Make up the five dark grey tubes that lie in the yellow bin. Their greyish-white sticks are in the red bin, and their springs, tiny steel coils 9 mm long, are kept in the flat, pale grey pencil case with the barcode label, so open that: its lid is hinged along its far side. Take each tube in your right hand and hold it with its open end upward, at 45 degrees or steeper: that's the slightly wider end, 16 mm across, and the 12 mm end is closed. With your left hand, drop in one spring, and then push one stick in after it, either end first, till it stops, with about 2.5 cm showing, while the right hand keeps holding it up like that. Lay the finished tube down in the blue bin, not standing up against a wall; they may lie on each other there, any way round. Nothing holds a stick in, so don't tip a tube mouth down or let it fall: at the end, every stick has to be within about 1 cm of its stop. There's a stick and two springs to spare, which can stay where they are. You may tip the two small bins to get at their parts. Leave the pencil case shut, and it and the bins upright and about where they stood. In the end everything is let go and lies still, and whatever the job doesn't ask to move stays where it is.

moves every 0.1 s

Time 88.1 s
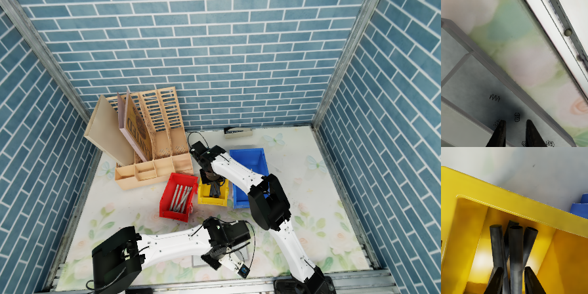C552 R488712372504597524597491521020 L492716297501600502440503420018

R502502507
R502501507
R501500507
R502500507
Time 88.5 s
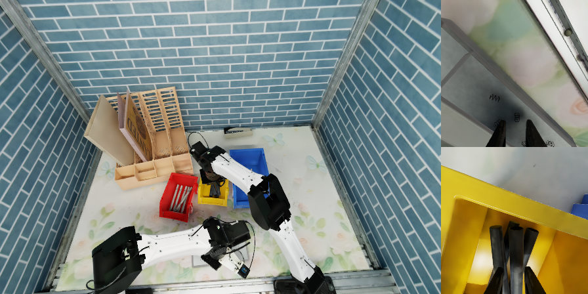C552 R488713373504597524597491521020 L492716297501600502440503420018

R502500507
R501500506
R501500504
hold
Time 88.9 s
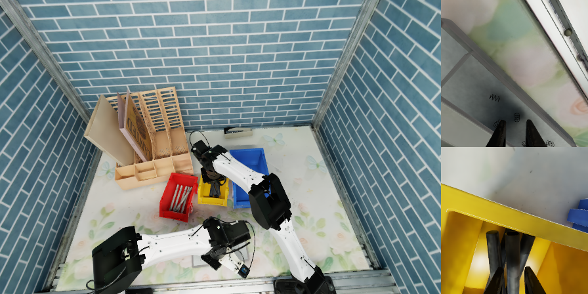C552 R488713374503597525597492521020 L492716297501600502440503420018

hold
hold
hold
R500499500
R502499500
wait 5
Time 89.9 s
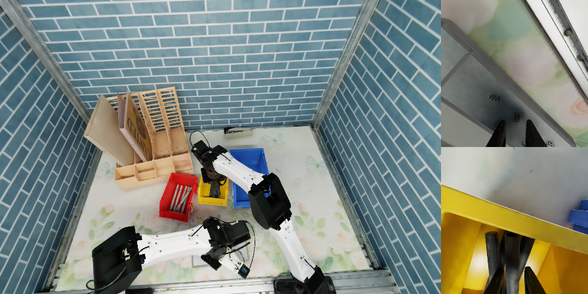C552 R489713374503597525597492521020 L492716297501600502440503420018

R500498500
R500497500
R499497500
R499497500
R499497500
R499497500
R500497500
R500497500
R500497500
R500497500
R500497500
R500497500
R500498500
R499498500
R500498500
R500498500
R500498500
R499497501
R499497501
R499497501
R499501502 L501502501
R499503502 L501504501
R499505503501500501500 L501504501
R500508502 L501505501
